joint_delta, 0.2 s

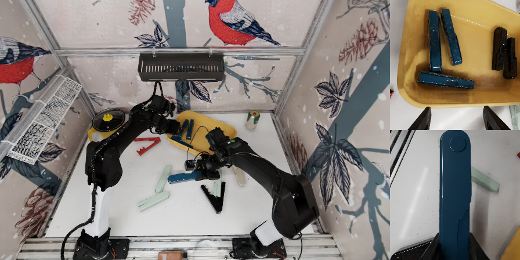R joints 29 88 68 -54 -33 -71, 238 -66 147, -6 60 -79, 97 23 10, 28. L joints -24 127 118 -51 16 -11, 481 40 142, 33 -43 -84, -35 -88 31, 58. Camera -128 -54 869, 65 -1 -76, -1 -100 0

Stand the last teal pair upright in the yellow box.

R442486558411434398478 L520452469433608516500
